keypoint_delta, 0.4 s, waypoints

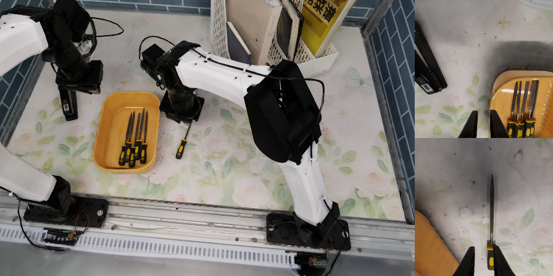R -65 652 368, -3 100 2, 96 3 -28, 22. L -307 592 429, 0 99 12, 100 0 1, 17. Camera 710, 0 90 43, 100 0 0

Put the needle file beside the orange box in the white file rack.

R503504497505502493514498490 L500500500495500500504500500
